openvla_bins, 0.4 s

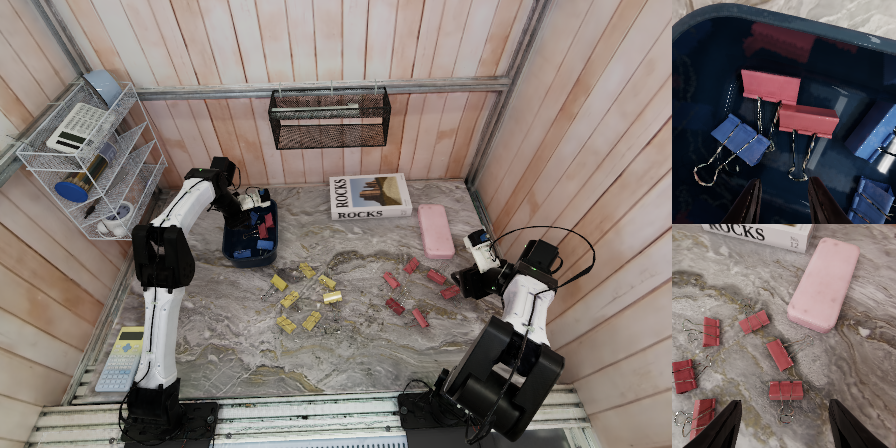R 328 121 829, -27 -5 96, 93 -29 24, 62. L -283 -7 1042, 23 43 87, 40 78 -49, 32. Camera 857, -2 -64 -77

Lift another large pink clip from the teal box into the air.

128 128 128 128 128 128 178 128 132 137 128 128 127 89
